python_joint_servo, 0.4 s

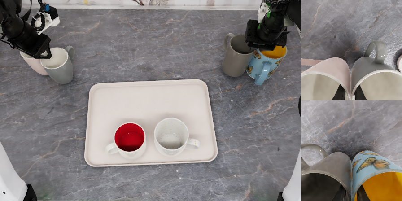R joints 1 127 116 -68 3 11, 479 -296 112, 19 -4 -98, -17 -99 1, 16. L joints 8 122 107 -66 10 34, 451 340 103, 16 -14 -98, -47 -88 5, 14. Camera 0 2 714, 44 2 -90, 2 -100 -1
right.servo_j([0.022, 2.215, 2.032, -1.191, 0.049, 0.192])
right.gripper.move(0.016)
left.servo_j([0.142, 2.136, 1.872, -1.153, 0.183, 0.585])
left.gripper.move(0.014)

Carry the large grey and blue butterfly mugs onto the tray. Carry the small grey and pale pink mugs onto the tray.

right.servo_j([0.026, 2.175, 2.086, -1.214, 0.052, 0.187])
right.gripper.move(0.000)
left.servo_j([0.153, 2.098, 1.936, -1.187, 0.198, 0.604])
left.gripper.move(0.000)
